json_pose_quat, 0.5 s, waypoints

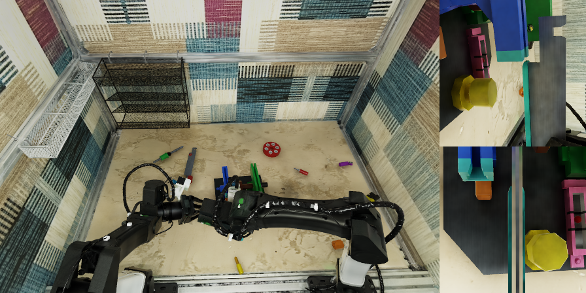R 193 11 143, 52 -6 -85, 2 -100 9, 5. L 229 110 130, 21 -94 -29, -7 -31 95, 33. Camera -147 70 872, 65 -2 -76, -4 -100 -1
{"right": {"position": [0.193, 0.011, 0.143], "rotation": [0.039, 0.962, 0.021, 0.270], "gripper": 0.005}, "left": {"position": [0.229, 0.110, 0.130], "rotation": [0.588, 0.801, 0.032, 0.107], "gripper": 0.033}}

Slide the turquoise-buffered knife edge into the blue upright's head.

{"right": {"position": [0.190, 0.025, 0.146], "rotation": [0.008, 0.966, 0.025, 0.257], "gripper": 0.000}, "left": {"rotation": [0.588, 0.801, 0.032, 0.108], "gripper": 0.034}}
